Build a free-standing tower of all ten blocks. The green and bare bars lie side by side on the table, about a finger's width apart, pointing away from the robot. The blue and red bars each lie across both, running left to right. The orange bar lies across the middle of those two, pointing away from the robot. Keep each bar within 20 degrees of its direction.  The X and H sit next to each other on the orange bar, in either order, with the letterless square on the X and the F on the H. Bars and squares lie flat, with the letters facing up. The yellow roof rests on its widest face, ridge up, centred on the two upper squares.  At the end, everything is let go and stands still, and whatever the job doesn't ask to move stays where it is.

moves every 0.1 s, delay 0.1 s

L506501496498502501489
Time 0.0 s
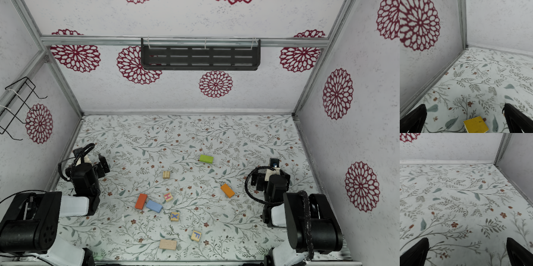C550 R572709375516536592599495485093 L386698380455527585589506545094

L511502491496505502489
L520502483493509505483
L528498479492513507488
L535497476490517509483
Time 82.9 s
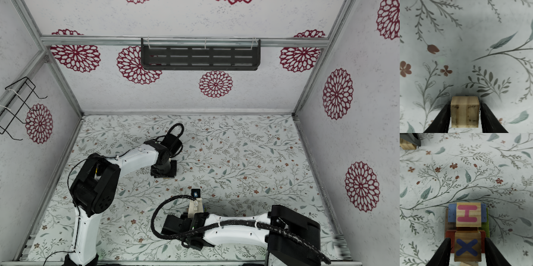C550 R498712328500580561600500500040 L464725377499598520600501501033

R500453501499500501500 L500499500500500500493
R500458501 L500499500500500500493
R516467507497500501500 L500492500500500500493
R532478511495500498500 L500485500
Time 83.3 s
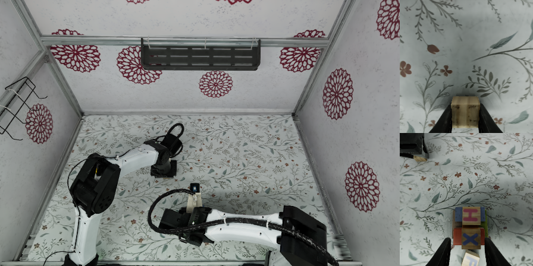C550 R496703329498580560600503500040 L464725377499598520600501501029

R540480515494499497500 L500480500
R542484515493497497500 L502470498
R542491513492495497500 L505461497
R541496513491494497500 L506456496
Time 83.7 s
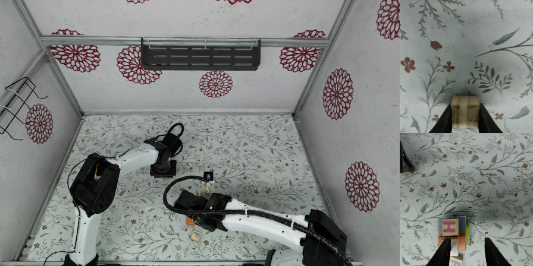C550 R508697335500583556600503495040 L464723376497598518600503501029

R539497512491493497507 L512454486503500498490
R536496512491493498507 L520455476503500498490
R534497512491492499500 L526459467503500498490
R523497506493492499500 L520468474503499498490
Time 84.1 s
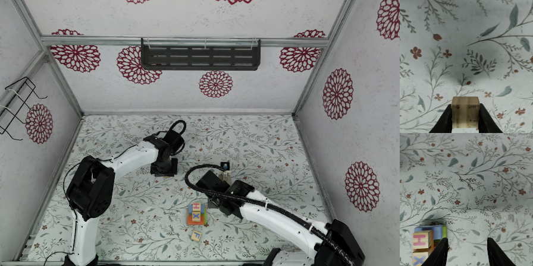C550 R522696342502587549600501493047 L467715372498598518600502499029

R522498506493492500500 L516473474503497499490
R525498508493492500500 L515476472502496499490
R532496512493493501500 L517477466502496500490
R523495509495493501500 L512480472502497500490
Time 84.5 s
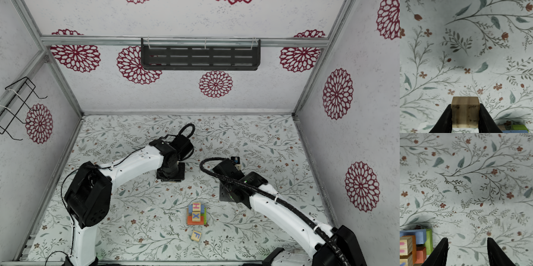C550 R532697346503591542600500494047 L475710364500598518600501498029

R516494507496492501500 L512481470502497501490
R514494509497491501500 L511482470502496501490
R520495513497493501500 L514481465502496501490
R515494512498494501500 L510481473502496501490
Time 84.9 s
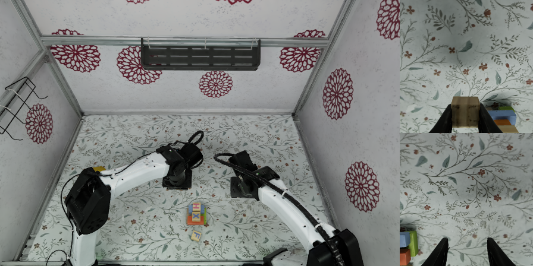C550 R541698348502593536600499495047 L482707354500598518600500497029

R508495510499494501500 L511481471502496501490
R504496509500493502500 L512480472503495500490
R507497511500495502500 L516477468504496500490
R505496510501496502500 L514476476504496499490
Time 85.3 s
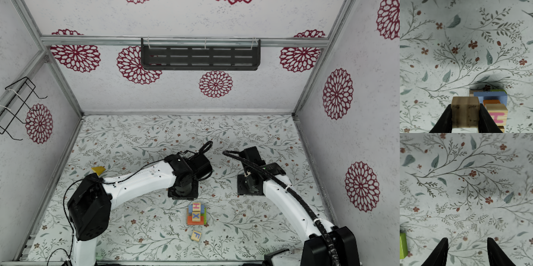C550 R546700350502595532600499497047 L487707344498599516600502497029

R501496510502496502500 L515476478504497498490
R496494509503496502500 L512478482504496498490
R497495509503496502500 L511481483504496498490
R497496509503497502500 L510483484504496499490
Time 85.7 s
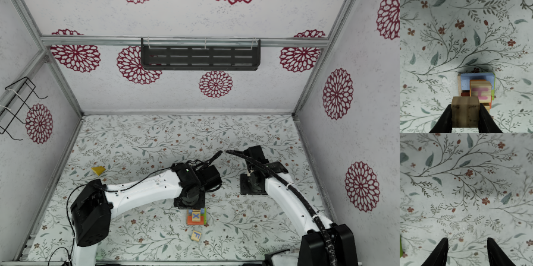C550 R548701351501595530600499498047 L492705335498599517600502496029

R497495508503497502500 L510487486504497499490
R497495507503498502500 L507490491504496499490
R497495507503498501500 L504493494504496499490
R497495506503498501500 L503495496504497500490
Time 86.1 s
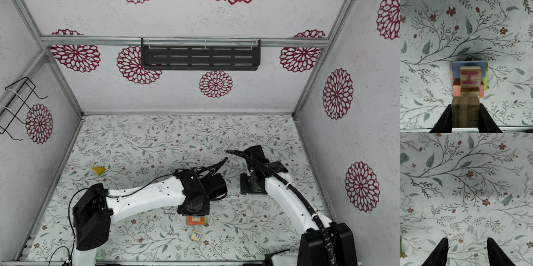C550 R548701351501595531600500499047 L496704330499599517600501497029

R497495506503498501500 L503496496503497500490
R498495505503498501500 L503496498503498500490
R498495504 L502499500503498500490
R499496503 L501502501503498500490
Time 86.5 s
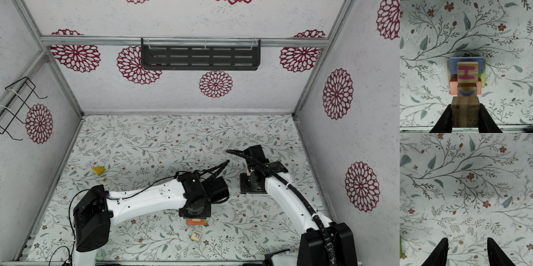C550 R548701352500595532600500500047 L497704328499598517600501498029

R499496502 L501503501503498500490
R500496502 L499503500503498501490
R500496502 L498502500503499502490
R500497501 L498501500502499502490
